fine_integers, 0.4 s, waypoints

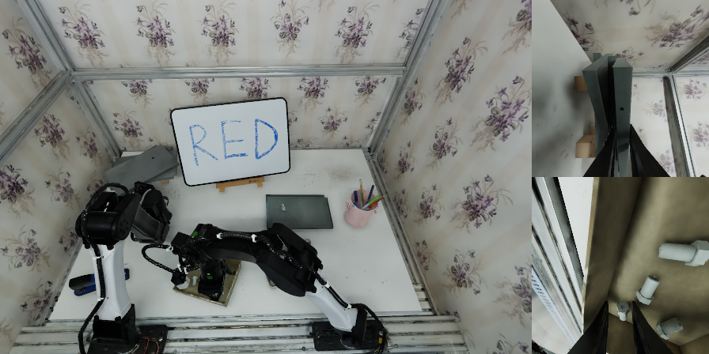R 120 77 21, -26 0 -97, 97 0 -26, 26. L 478 378 97, 76 64 -2, 3 0 100, 13. Camera -146 -66 863, 65 -2 -76, -2 -100 0
11980,7654,2133,-20809,-20768,2751,2608,47803,37815,9661,8171,17203,17011,1272

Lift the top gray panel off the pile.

12083,7622,2141,-20852,-20775,2842,0,47732,37842,12060,7840,16835,17304,0
